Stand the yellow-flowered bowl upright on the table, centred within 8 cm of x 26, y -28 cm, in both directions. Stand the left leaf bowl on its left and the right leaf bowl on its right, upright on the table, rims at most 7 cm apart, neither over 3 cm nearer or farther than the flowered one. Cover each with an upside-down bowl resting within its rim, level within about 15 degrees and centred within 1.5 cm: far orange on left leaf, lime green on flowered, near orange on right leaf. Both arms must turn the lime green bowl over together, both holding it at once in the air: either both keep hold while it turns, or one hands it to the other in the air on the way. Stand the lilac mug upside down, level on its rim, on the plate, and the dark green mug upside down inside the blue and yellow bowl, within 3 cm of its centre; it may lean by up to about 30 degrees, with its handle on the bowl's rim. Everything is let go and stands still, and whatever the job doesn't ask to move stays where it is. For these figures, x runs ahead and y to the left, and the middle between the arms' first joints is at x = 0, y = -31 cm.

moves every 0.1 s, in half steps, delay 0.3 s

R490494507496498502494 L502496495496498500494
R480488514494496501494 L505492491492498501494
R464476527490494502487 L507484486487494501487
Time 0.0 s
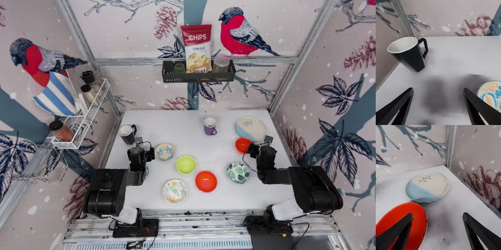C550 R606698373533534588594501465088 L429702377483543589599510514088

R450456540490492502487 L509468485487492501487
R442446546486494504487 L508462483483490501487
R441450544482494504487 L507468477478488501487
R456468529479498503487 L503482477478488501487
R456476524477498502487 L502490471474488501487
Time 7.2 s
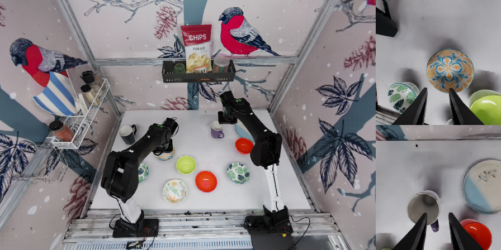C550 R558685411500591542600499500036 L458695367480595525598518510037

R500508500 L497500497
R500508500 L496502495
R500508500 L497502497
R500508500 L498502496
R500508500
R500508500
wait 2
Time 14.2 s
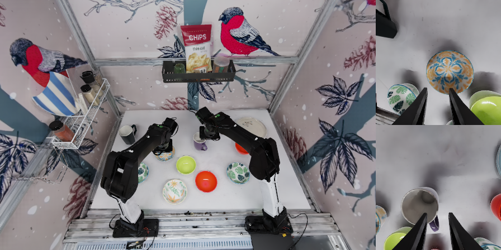C550 R532688384499592538600501500036 L458695368480595526598518510037

R556464440490502522500
R555472438490500522500 L511492506
R555480438490500522500 L521484512501502497500
R556486435488498521500 L531476519
R555492438489498520500 L548468529504504494500
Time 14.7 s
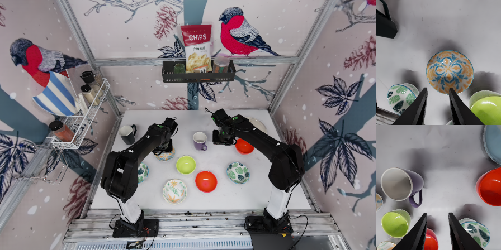C550 R545685373494595531600508494036 L458695368480595526598518510037

R554496436489496520500 L558470531503504492500
R554502434489496520500 L562476531499504494500
R530498456493494519500 L544492520496502495500
R529502456493494519500 L550494523498502495500
R534510454493494519500 L558492526497504493500
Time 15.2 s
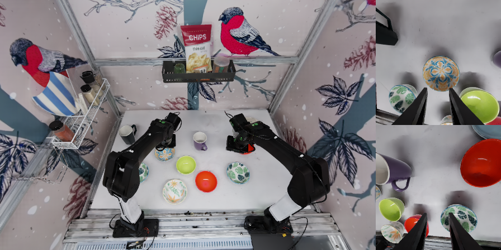C550 R561684359486596524597518486036 L464687372484594531599515508037

R545516440489494518500 L577484540500506491500
R534508454494494516500 L565492532499504492500
R530508454494492516500 L566508529499504492500
R533516448492492517500 L569520531497504493500
R542524437489492520500 L582524542499506492500
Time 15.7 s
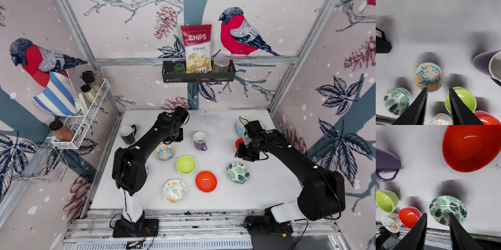C550 R571688350479596520595525481036 L475681378489594534599510504036

R531514453492492517500 L568524533499504494500
R521512455494490516500 L562530531499504494500
R516512458494490516500 L554534528499502494500
R519516454494490516500 L559534533501502493500
R519514459494492516500 L555536530501504493500
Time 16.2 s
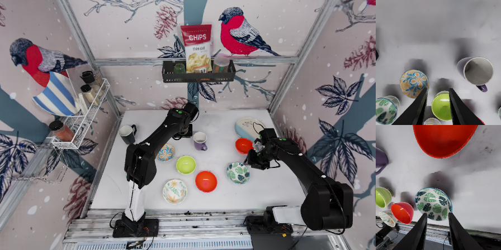C550 R581692342473595516593530478036 L487682384495593535600506499036

R505506467496490515500 L547532527501502493500
R497506475497490512500 L541526528503502492500
R493508479499490512500 L539522528503500492500
R492510482498492510500 L538522527503502492500
R494508487500494509500 L539524524504502494500
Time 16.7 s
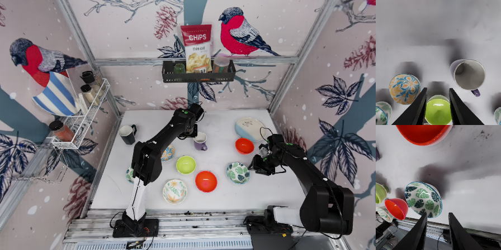C550 R586696336469594513591533477036 L494685387498593535600504497036

R494506492502496510500 L536528521502502495500
R495508494502496510500 L537526523
R494508492501496508500 L537526525502500495500
R493502494501494508500 L530524522
R491496495501494508500 L524524513
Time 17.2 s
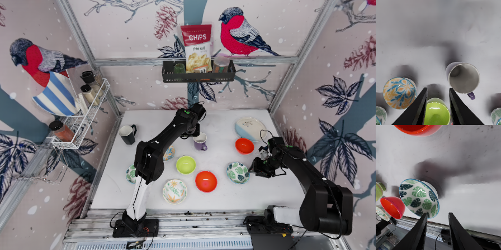C550 R586699334468594511591534478036 L497686389500593537600502496036

R491494495501496508500 L519520513
R491494495500496509500 L519520513
R492494493500496509500 L519520513
R492494493500496509500 L519520513
R492496493499496507500 L516518510
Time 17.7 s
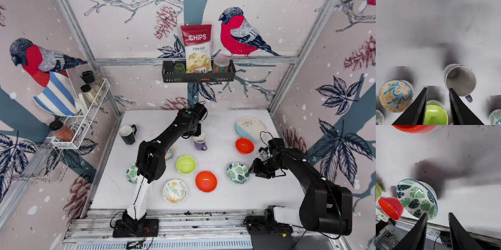C550 R587701334467594511591534478036 L499687390501593537600501495036

R493496494498496505500 L511512506
R495498494 L506502504
R498498496 L503496503
L501496502
hold
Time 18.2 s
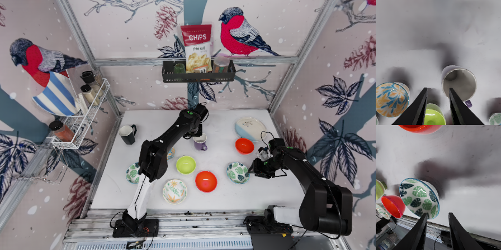C550 R586700334464593512590538480036 L502690391501593537600500496036

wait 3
R499512507502502499500
R495526513504504498500
R489542514
R483558512
R482554513
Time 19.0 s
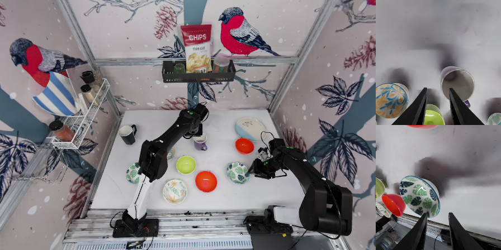C550 R586700334463592511590538480036 L502689392502593538600499496036

R485544516
R494526516504504498500
R497516512
R499512507502504499494 L506516499
R499512503499504498494 L514530498
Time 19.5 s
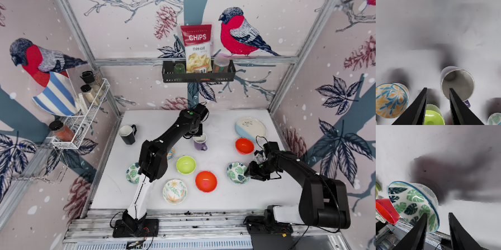C550 R583708334463592511590538480036 L502689392502593538600499496036

R499512498499502498487 L516554502
R498512496497502499487 L514572507498502501500
R498510496497502499487 L508570512
R500506500499502498489 L504560518
R492488497499500498491 L502540514
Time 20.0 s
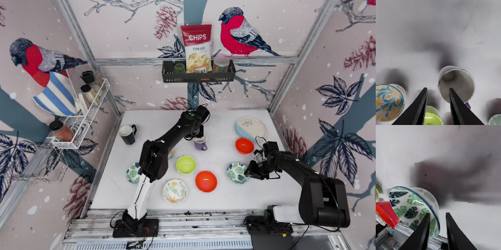C550 R583709336463592513590539480023 L504693391502593537600500495036

R486474493499500498493 L500524511
R472480486501500497495 L499516507500500500494
R462486484502500499495 L496516506500500500494
R465500485 L495516502499500503487
R476510491 L495518502499500503487
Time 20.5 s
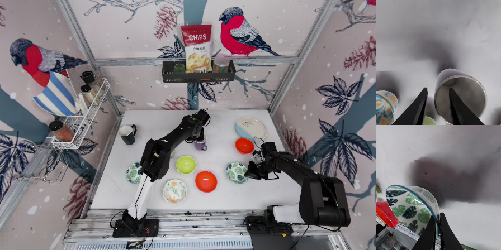C550 R581710335464592511590538479005 L505700393503593538600499495035

R489508500504506500504 L496512502499500503487
R496506500 L496510502498500501489
R501504497499504498532 L497492499499500503491
R505504496499502498532 L497472499498500501493
R505502498499500498519 L503460492499498492495
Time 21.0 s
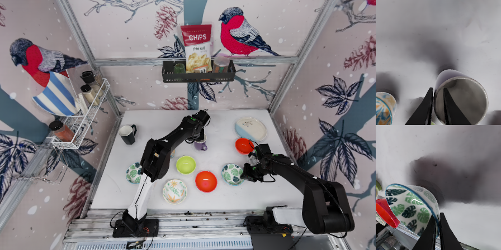C550 R575710333463592512590539480005 L505701393503592538600499495014

R504500500 L505446487500494480495
R504498500 L511442482502488466495
R504498500 L515436476503484453504
R510480498 L524432471504482441500
R518460496 L533426476508482435500
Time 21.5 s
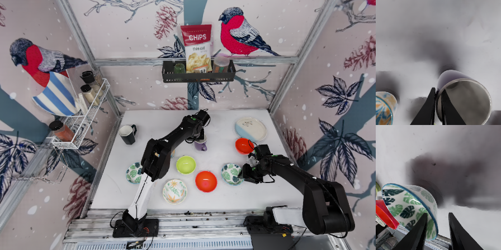C550 R575711332463592512590538479036 L505701393503593537600499496008

R511432510496502506500 L540422486512482433500
R500410529495504513500 L544418496516482434500
R491418528492502517500 L545412506519484441500
R478428525482504523500 L544408509520486443500
R471434519473506528500 L543402512522486442500
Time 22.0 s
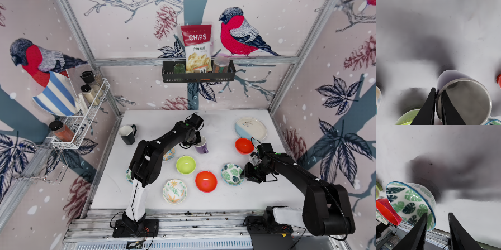C550 R577705333464593511589538476036 L505703384520592534597476508008

R466430526473508532500 L539398513522486442500
R463422534474512534540 L540394515523484439500
R459420536471514537540 L541388519525484438500
R459426531470514535533 L542384520527484439500
R458430534469516538513 L543380518528484437500
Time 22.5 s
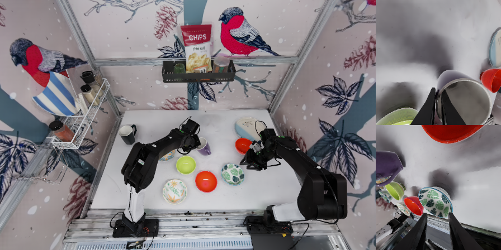C550 R575692342454589506584545470045 L507705379535587535588457518008

R457430535467516539507 L543376518529484434500
R461438531470514535500 L542376520529486439500
R460438538467516539500 L546372519529486434500
R457438541464518542500 L548370518530486430500
R463448534470516535500 L545372517529490439500
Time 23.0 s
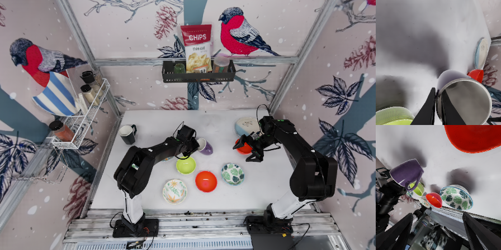C550 R569681351441581499573553457087 L509706376547579540576441527008

R460452538469516538500 L547368516532488435500
R456452544464518542500 L549360517534486430500
R451454562461520546500 L550358508534484423500
R462466543469516538500 L548358514534490434500
R474472516477510526500 L543356522533494448500
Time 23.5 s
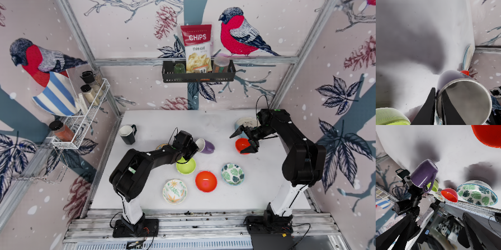C550 R564674360428569493559557443088 L511706374557568547559427535008

R483472497486506517500 L537354529536498458500
R488474497491504513500 L534362526534502463500
R480474518486508522500 L533368516533498457500
R476474524484508523500 L531372510530496456500
R473480536481510526500 L530380504529494452500
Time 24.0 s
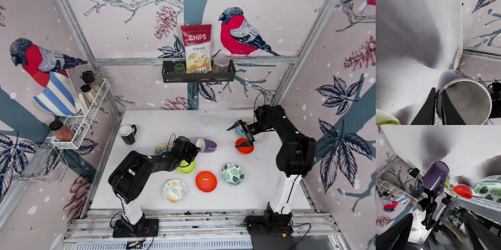C550 R559671368417556491545556430088 L515704372564555555539416538008

R471488533478510525500 L528392505528494455500
R472488530478508525500 L525400506526492455500
R477486526482508523500 L520400511526492460500
R480492520487506519500 L519402513527492464500
R485500511489504514500 L517408514525494467500
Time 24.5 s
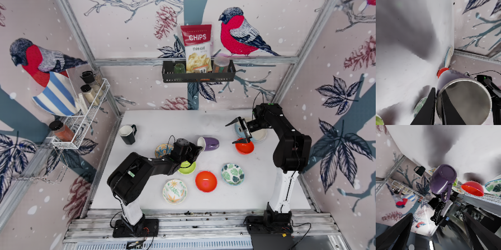C550 R556669374412546492535555424088 L518699371569543559525410536008

R487506510492502512500 L515414513524494470500
R488512512493502510500 L514420511523494472500
R488516512495502509500 L513426509523494472500
R489516509495502509500 L512428508522496475500
R490512507497502508500 L511432510521496478500
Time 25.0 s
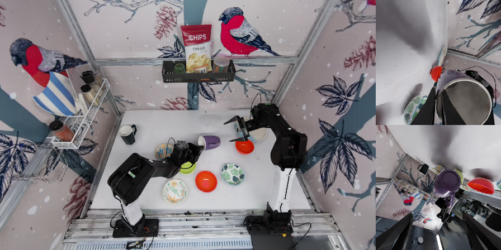C550 R554669376408539492529552419088 L520696370571534562514407535008

R491512504496500506500 L510434513520498480500
R493508503496500506500 L510436513520498482500
R492506501496500506500 L509440511519498485500
R492506501496500506500 L509444509518498485500
R492506501496500506500 L508452507515500489500
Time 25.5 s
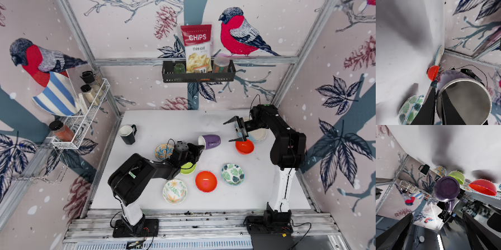C550 R554671378408538493528552419088 L520694370571530564509406534008

R494506501496500506500 L505460506511500491500
R496506500 L504470505510500493500
L502476504506500495500
L502482504
L501490502
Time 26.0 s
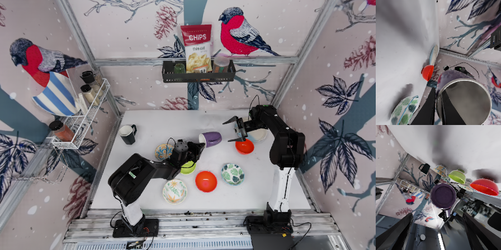C550 R553671378407536492527551418088 L522689371572522566504404528008

L501492502
L501492502
L501492502
L501492502
L501492502
L500494500
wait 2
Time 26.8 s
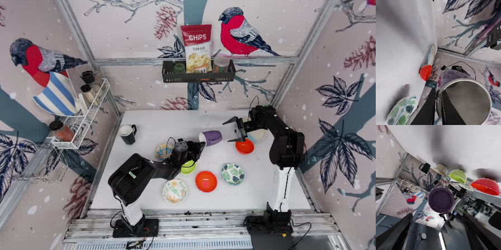C550 R553672378407535492526551418088 L522688372572520566503404526008

hold
hold
L500504500
L500504500
L500504500
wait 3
R487502495 L500504500
R476504491500498500500
R458504486501498502500
R453492488503498503500
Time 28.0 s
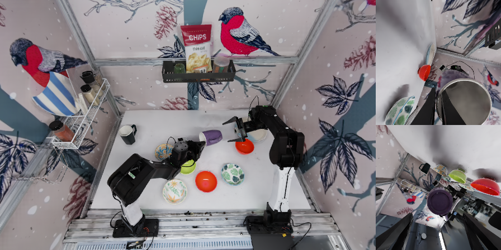C550 R553672378407535492526551418088 L522687372572519566502403526008

R459480492507500506500
R468474501509502505500
R474474505509504505500
R478476505508504503500
R480474505508504503500
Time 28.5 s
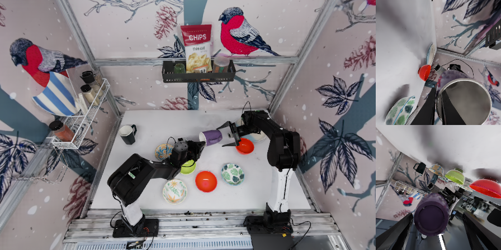C550 R545677374407535487529548417088 L522687372572519566502403526008

R483472506508504503500
R485472505506504504500
R484474503506502504500
R484474503506502504500
R488474503506502504500
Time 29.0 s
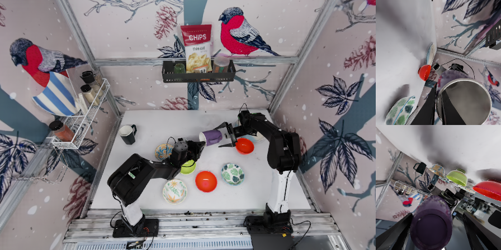C550 R540679374407534488528549417088 L522687372572520566502403526008

R495470502506502504500
R499468503506502504494
R499468503506502504494
R501468502508502503487
R500468500505502502487
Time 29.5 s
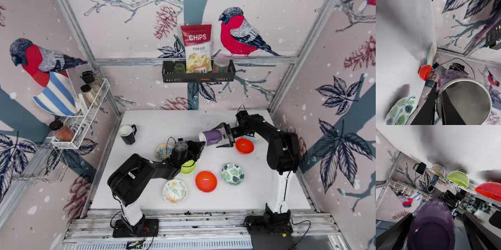C550 R538680374407534488528549417087 L522687372572520566502403526008

R501472497505502502487
R500480496503500501487
R498488496499500503487 L496504502
R497492499499500503494 L496506502
R497492497499500503494 L496508502
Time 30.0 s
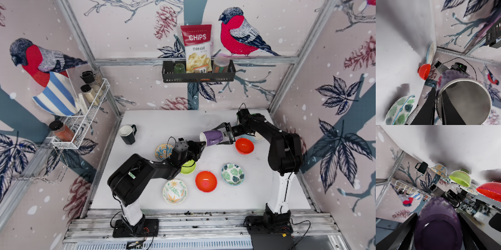C550 R538677375407534490527551419071 L523686371573519565502403525008

R497492497499500503494 L496506502
R497492499499500503504 L496506502
R497492499 L496506502
R497494499 L496506502
R497492499 L496508502
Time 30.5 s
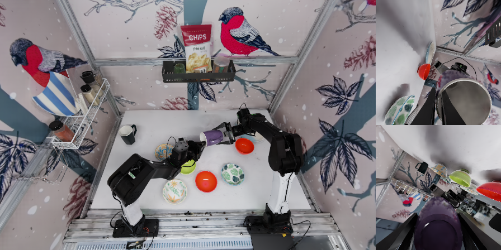C550 R538677375407534491527552419070 L523686371573518565502403525008

R499494498 L496506502
R497494499 L496506502
R499494498 L498506501
R499494498 L498506501
R499494498 L496508502
R499496498 L496508502
R497496499 L498508501
R499496498 L498508501
R499496498 L498508501
R499496498 L498506501
R499496498 L496506502
R499496498 L496506502
R499496498 L498506501498498501525
R499496498 L498508501498498501525
L502508495499502503515
R504506505 L508508490499508503500
R504506505 L508510490499508503500
R504506505 L507510490499508503500
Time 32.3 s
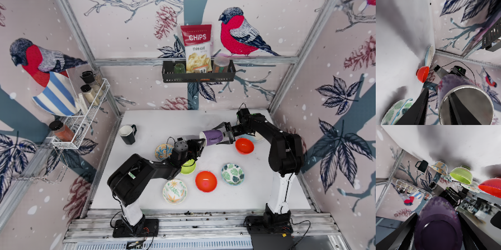C550 R538675374406533490526550417070 L522685373570518569500403525032

R504506505 L488506479499508503500
R504506505 L470502467499508503500
R513508509 L463504451499512513500
R521510512 L466502443501514522500
R536508521507500492500 L493508442502522534500
R548508533512500488500 L514524439500528544500
R560516545521498478500 L527544439498530554500
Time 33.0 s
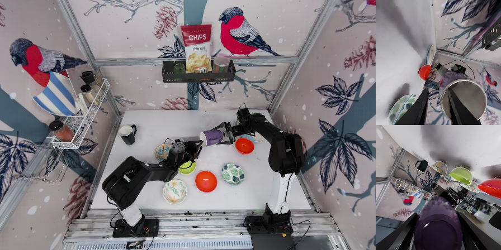C550 R538675373406533489527551418070 L518685369571520568503403525032

R566532545524496465500 L538544439497534556500
R570542543526494455500 L538538443499532555500
R573544540528494450500 L533534448501532556500
R573544540527494448500 L531536447501530556500
R575546541527494448500 L527538448502530558500
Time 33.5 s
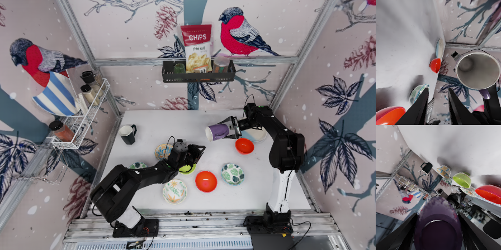C550 R547670380408538496529562427070 L520686360573536558529407521032

R577548544528494446500 L523544450500528559500
R580550545528496446500 L517550451499526562500
R583552548527496444500 L513562450498526564500
R585552552527496444500 L507568448496526565500
R587554557526498442500 L502566451496526565500
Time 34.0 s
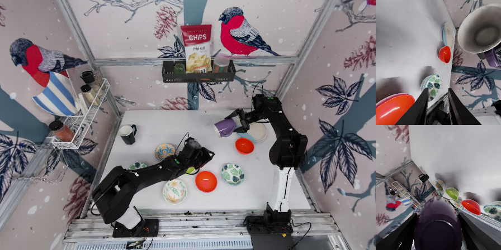C550 R558668388419558506546570445070 L528686352570554546557419509032

R590554558526498440500 L498562451498526564500
R593556561525500438500 L495558450499528566500
R597554564524500437500 L490556449499528566500
R601556564523500435500 L487556451499528566500
R604556565523502435500 L480556450499526566500
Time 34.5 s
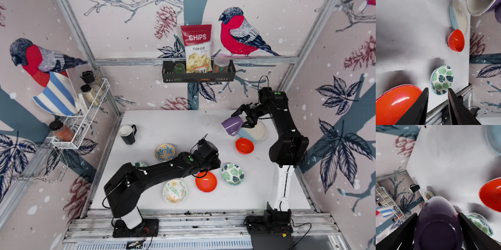C550 R569668395434573517563567459070 L533690345558572537579438497032

R606558564521504434500 L473556451500526568500
R608556570522504431500 L472552451500526568500
R610552580525504429500 L470550452502528567500
R613552581524506428500 L465548452502528567500
R616552582524508428500 L463548451500526568500
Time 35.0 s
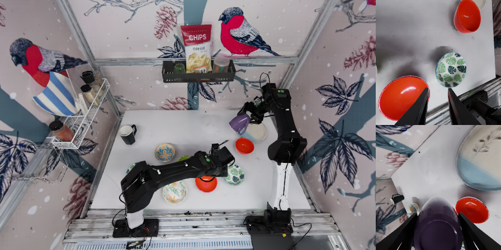C550 R582671404458586529582550472070 L536693336536588531593469479032

R619550584526508427500 L462544454501526570500
R620560586526510427500 L461542456502526567500
R616552582528510430500 L456538461501522561500
R601522573530510440500 L454532470501516552500
R585492567535510451500 L456526480500512544500
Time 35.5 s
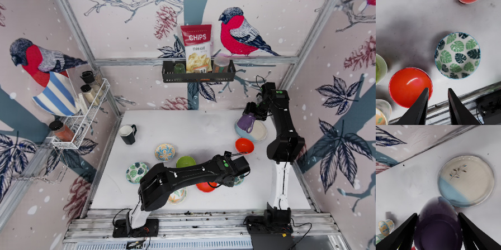C550 R595677412484591538594526479070 L538697329513595529593498462032

R572472562537510459500 L460522485499510538500
R563474553533512466500 L466522487500508533500
R559480548529512467500 L469522485501508530500
R555480543524514471500 L472522486499506527500
R553478540523514472500 L471522489500506524500
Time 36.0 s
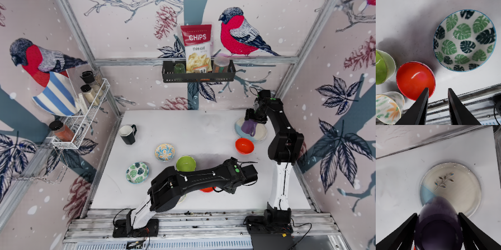C550 R602690417499591541598509482070 L536698325498595530587516454032

R550474539522514475500 L473520493498504521500
R549480535522514475500 L473520494500502520500
R549484531520514476500 L475520494499502518500
R548486529518514477500 L475520494499502518500
R549474531520514476500 L480518494498502516500
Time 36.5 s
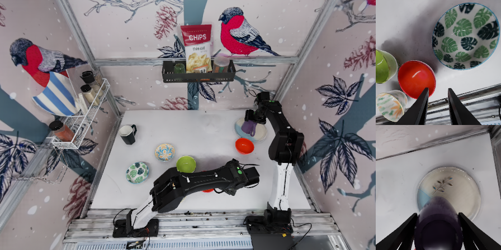C550 R604693419501590544598507483070 L536698324495595531586520452032

R548464533520514476500 L485512496499502512500
R548462533520514476500 L490504498499500507500
R549460531520514476500 L497498499
R549460531520514476500 L500496500
R547460531520514476500
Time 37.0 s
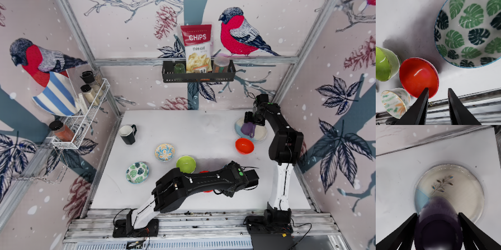C550 R604697419501590544598507483070 L533701323487595530583527451032

R545464528519514478500
R538470522514512483500
R531480515509510485500
R522492505504508489500
R514498502501506493500
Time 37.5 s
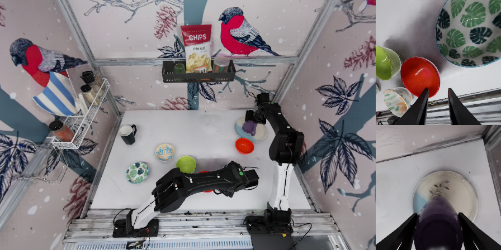C550 R606694422506587549598503481070 L532701323487594530583527451032

R507498501
hold
hold
hold
hold
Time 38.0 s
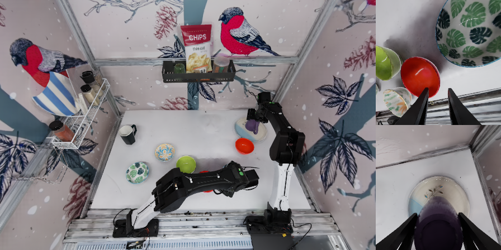C550 R609692423513585551597498478070 L532701323487594530583527451032

hold
R498504501504500500500
R499506503508500499500
R498516501508500499500 L500514504
R501524502 L497528508501500497500
R502526505 L494546511
R501528506 L488560517
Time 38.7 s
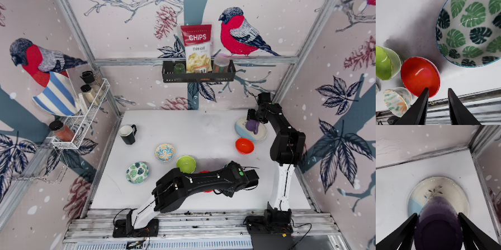C550 R609693422514584552597498478070 L532701323487594530583527451032

R500524504 L495548518502502495500
R502524504 L496538521504500494500
R501522502 L500520520504500494500
R500522500 L503506516502500495500
R500520500 L499500513503500497494
